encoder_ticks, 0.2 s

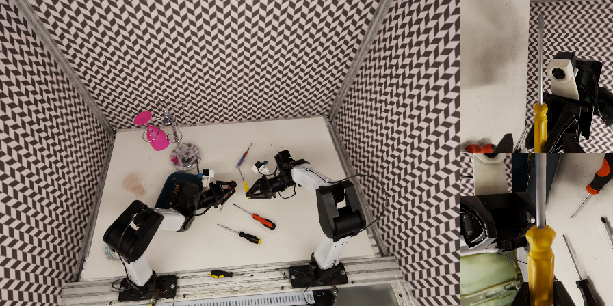R joints 12 103 63 -45 -68 4, 278 -85 126, -17 91 -38, 7 -37 -93, 17. L joints -35 104 35 59 32 -84, 311 -23 129, 38 -91 -15, 5 -14 99, 42. Camera -93 -8 993, 55 -1 -84, -7 -100 -3
2185,3224,2766,1533,1273,2099,17,1646,3235,2448,2724,2411,1096,42

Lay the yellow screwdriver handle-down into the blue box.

2185,3224,2766,1533,1273,2099,0,1638,3248,2470,2713,2402,1096,43
